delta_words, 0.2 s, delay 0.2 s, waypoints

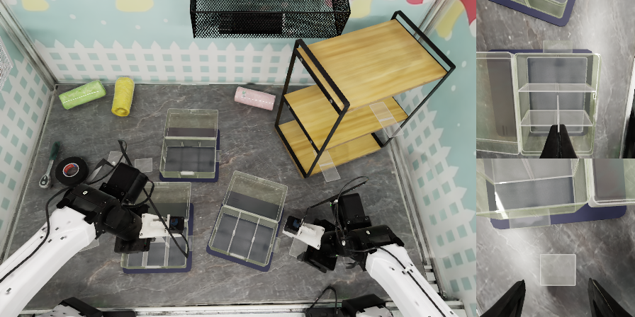R 208 811 185, -38 91 15, 38 1 93, 64. L -178 759 190, 26 97 0, 3 -1 -100, 1. Camera 863, 4 88 47, 100 -4 0

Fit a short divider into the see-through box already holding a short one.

R down 26 away 2 tipaway 0 open 1 L left 2 down 2 cw 2 close 1
